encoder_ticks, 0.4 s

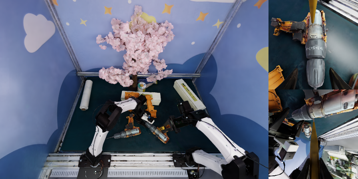R joints 18 63 49 -60 -46 90, 156 -132 161, -4 73 -68, -92 -29 -26, 17. L joints -39 124 86 -45 45 92, 241 -53 39, -40 -58 -70, -74 66 -13, 64. Camera -124 64 882, 64 -1 -77, 0 -100 1
2248,2764,2601,1370,1530,3067,17,1605,3456,3026,1532,2556,3098,64

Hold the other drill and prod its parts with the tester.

2249,2754,2582,1381,1527,3069,0,1604,3467,3022,1534,2559,3096,63
